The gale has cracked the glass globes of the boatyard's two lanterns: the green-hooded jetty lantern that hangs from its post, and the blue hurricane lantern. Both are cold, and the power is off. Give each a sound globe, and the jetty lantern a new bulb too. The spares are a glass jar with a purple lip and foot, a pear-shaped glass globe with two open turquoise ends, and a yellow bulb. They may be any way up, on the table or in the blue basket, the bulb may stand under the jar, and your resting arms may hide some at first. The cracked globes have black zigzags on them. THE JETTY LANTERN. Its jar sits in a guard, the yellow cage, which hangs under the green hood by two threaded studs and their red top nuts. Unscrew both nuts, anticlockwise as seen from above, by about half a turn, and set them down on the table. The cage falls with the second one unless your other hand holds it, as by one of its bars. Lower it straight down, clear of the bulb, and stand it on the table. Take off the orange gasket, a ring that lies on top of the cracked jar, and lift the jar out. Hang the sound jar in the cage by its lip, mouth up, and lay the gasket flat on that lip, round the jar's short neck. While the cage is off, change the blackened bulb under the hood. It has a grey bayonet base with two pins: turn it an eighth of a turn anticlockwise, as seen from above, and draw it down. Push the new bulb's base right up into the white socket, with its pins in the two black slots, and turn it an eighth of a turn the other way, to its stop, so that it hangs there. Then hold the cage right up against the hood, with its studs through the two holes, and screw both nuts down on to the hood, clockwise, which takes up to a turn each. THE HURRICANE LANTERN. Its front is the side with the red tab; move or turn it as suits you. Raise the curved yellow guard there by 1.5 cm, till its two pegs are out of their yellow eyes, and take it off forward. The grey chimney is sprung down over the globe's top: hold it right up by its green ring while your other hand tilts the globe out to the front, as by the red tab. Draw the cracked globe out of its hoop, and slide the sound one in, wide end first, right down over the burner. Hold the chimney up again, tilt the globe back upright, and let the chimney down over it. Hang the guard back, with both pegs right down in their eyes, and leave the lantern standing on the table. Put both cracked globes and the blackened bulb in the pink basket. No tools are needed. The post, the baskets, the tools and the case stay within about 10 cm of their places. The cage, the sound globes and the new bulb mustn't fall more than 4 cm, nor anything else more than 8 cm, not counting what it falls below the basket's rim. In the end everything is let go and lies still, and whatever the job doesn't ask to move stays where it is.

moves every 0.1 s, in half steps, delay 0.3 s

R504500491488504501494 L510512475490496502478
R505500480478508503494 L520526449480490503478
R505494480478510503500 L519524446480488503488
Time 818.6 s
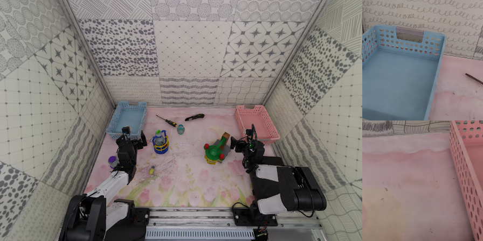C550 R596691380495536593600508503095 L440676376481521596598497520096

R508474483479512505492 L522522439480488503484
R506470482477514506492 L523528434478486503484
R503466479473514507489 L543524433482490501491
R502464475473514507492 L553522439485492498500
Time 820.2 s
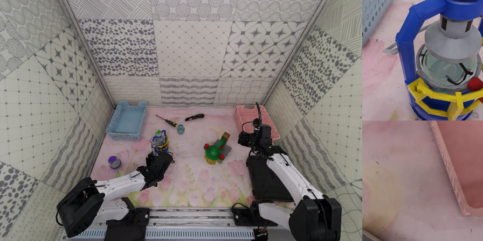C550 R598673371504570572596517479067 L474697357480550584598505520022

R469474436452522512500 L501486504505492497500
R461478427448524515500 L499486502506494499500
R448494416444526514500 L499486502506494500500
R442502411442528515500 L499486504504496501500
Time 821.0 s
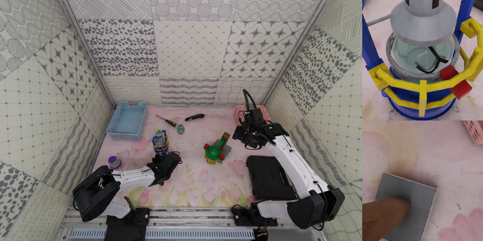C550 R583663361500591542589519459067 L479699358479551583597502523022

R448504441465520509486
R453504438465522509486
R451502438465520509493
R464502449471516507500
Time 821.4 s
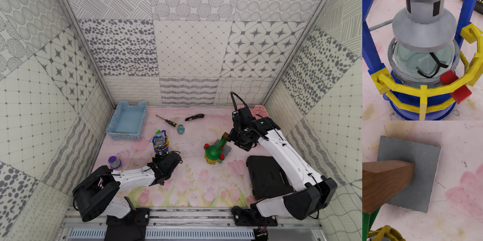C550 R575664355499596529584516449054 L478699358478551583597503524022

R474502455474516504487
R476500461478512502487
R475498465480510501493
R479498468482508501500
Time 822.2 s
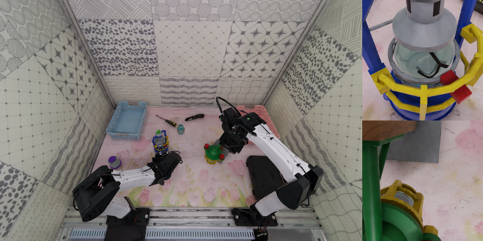C550 R564665348494599512577512437034 L478699358478551583597503524022

R491498473487504499500
R496498476489504497500
R501496479491502496500
R503496481491502496500
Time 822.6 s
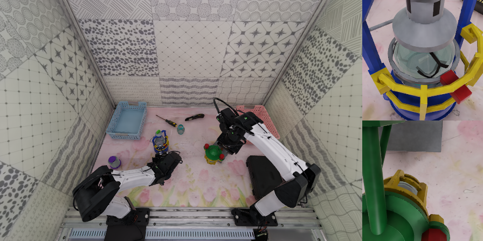C550 R561665346493599509575511435034 L478699358478551583597503524022

R506496482491500496500
R506496482491500496500
R504498484493500498500
R503500487
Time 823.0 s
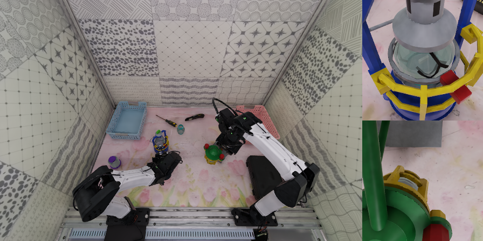C550 R560665346493599508574511434034 L478699358478551583597503524022

R502500491
hold
hold
hold
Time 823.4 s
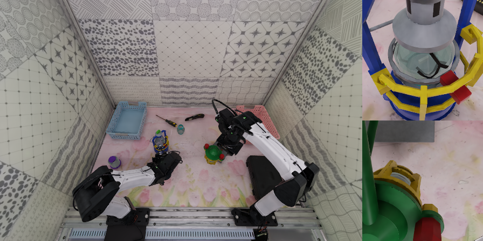C550 R561664344494600505574508434034 L478699358478551583597503524022

hold
R490524502498498499500 L500508525501502498500
R482548503495498497500 L500514549502504493500
R485562498493498496500 L492524556500504498500
R495566495492500494500 L489534546498504507500
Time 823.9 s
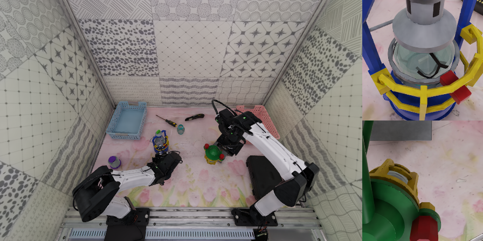C550 R561664344494600505575507434034 L479699358479551583597502524022

R498542500 L499526527498506507500
R499522504 L503516514499506504500
R498510507 L506510507
R499510504 L503510503
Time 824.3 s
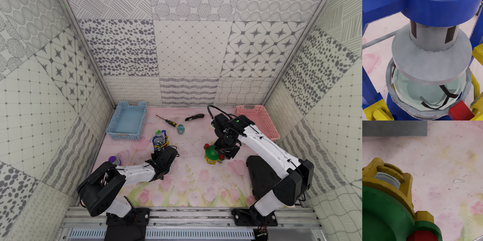C550 R560673342497600500575502434034 L476702366478551583597502524022

R500510502500500498495 L500512502499500502495
R500510502500500498495 L499512502499500502495
R502510500500500498490 L498512500499500502490
R500508500500500498490 L498508500499500502491
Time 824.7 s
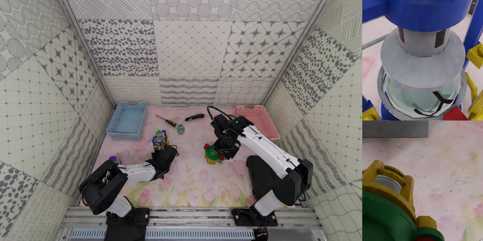C550 R559673343497600501575503434032 L477702366479551584597502523021

R500504502500500498490 L498506499499500502493
R499502504502500500490 L498504499498500500495
R499502504502500500495 L498502499500500500495
R499502502502500500495
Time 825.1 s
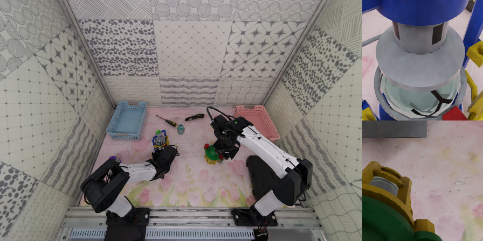C550 R559674342497600500575502434022 L477703367479551583597503523008

R500502502502500500495
R500502502502500500505
R500502502 L498502499500500500505
R499502502
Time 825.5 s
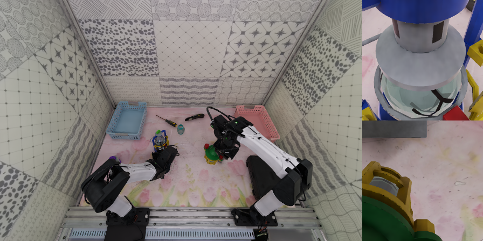C550 R559674342497600500575502434021 L477703367479551583597503523004

R500502502
R500502502
R499502502500456500500 L497496495497500503500
R501502504500414500500 L494488493493500506500
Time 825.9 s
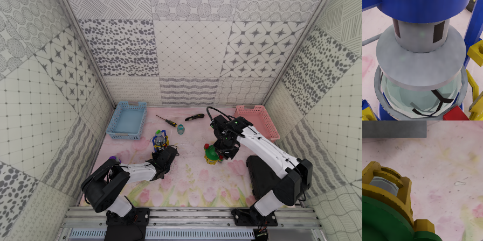C550 R559674342498600500575502434021 L477703367479551584597503523004

R500502502502380500500 L497474495497500503500
R500502502500372500500 L500464498
R499502502500392500500 L500462502502498500500
R499502502500384500500 L503468503
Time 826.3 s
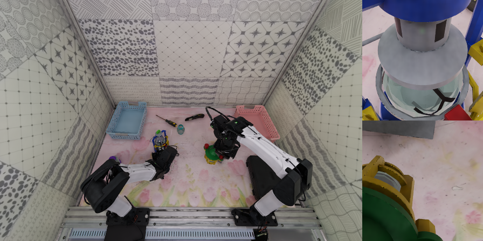C550 R559674343497600500590502457022 L476702366479552583597504522004

R499502502500372500500 L500476502
R499502502500356500500 L500478502
R499502502500350500500 L500480502
R499502502500346500500 L500478502
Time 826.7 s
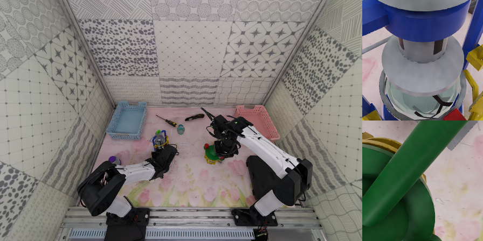C550 R559674343498600498599502511022 L476700366479552583597504522004

R497502503500342500500 L500480502
R496502501500342500500 L500480502
R496502501500340500500 L500486502
R496502501498340500500 L500490502
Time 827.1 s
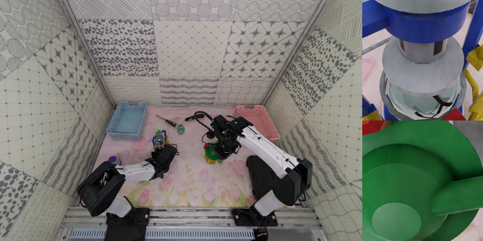C550 R558674344500600497568502573022 L476700366479552583597504522004

R496502501498340500500 L500492502
R496502499498340500500 L501492504
R496502499498338500500 L500494502
R496502499498338500500 L500494502
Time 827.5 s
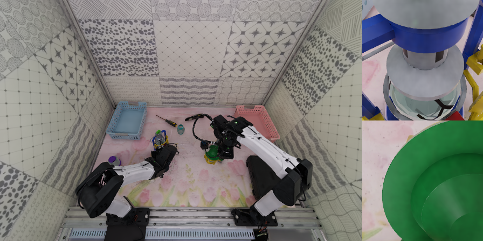C550 R557674343502600498501502600022 L476699366479552583597504523004

R496502499498338500500 L500494502
R496494499498382500500 L500494502
R498488499498426500500 L500496502
R498484499498460500500 L501496504
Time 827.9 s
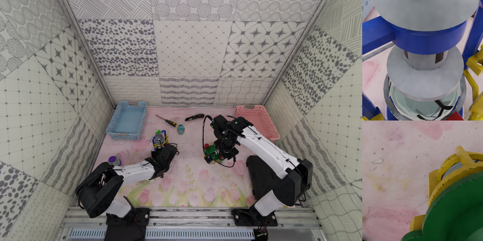C550 R557674343504600500433503574022 L476698366478552583597504523004

R498478499498478500500 L501496504
R498474499499486502500 L501496504
R498468499499492502500 L501496504
R498470499499494502500 L500496502
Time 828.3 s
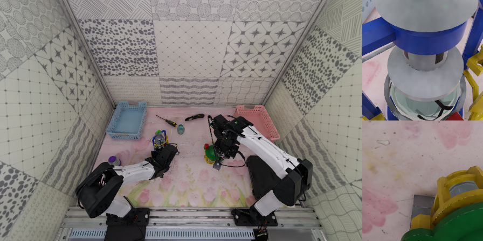C550 R557673342504600500414504552022 L476698366478552583597504523004

R499476496 L500496502
R502484491 L500496502
R503488489496496501500 L500496502
R503488489496496501500 L500496502
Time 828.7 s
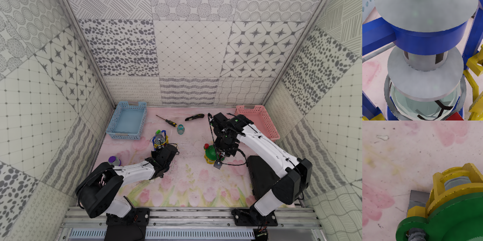C550 R556671344504600501413502550022 L476698366478552583597504523004

R503488489496496501500 L502496501
R503488489 L500498502
R504490491
R502494491
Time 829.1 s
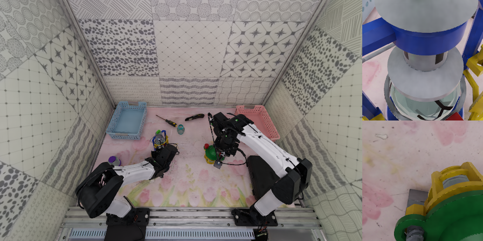C550 R556670343504600501413503549022 L476698366478552583597504523004

R500496494
R499496496
R498496499
hold
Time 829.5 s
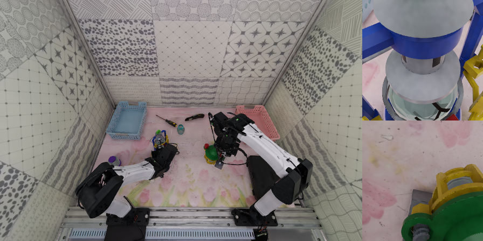C550 R557669342505600500412504548022 L476698366479551583597503523004

hold
hold
hold
R528502489502512501500 L503502487497500505500
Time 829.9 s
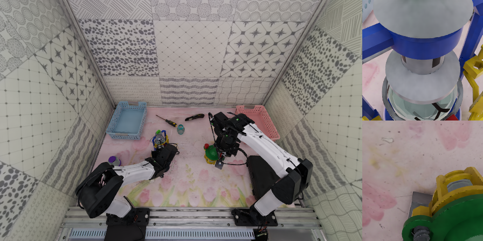C550 R557669342504600499412504548022 L477698366479551583597503523004

R554508476502522501500 L506504476498498509500
R568512466502526501500 L504506468497496513500
R571526470502532501500 L521508453495498512500
R566542477502534501500 L535506444494500508500
R560552483500534500500 L541506442493500506500
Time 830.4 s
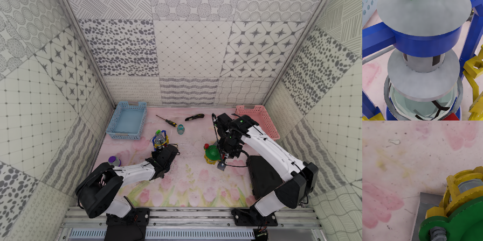C550 R563669338503600500416503554022 L477697365476549584597505524004

R551562497500534500500 L525514436487500507500
R543572508502534500500 L506524428482498511500
R538578513502532500500 L497528424481498513500
R533582523504532501500 L492522421481498513500
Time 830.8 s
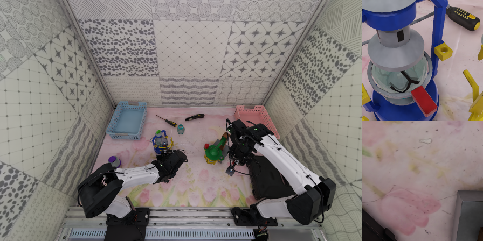C550 R574675334503600499426503567022 L486693358479547586597501524004

R529582532509532502500 L486516421483498513500
R526584537509530502500 L481512424485498512500
R525586541511530503500 L465504426486496510500
R524590545511530503500 L451496430487496507500
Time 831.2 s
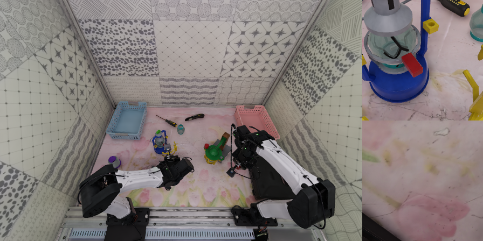C550 R580687334503600496437505578022 L490693349479550584597501523004

R524590545511530501500 L442492434487494507500
R517582535506524500500 L420506452482492509500
R513574526504518501500 L398524466475490515500
R512570514502514500500 L382542474467490517500
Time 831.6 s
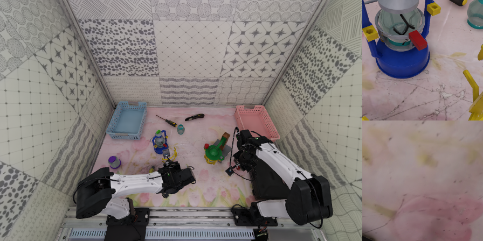C550 R585699338502600499449502586022 L489690340482552583597495524004

R510558508500512500500 L400550474466494519500
R506546500498508500500 L410562478462498520500
R505540497498506499500 L414568485457502519500
R504540491496506499500 L403576492454502516500
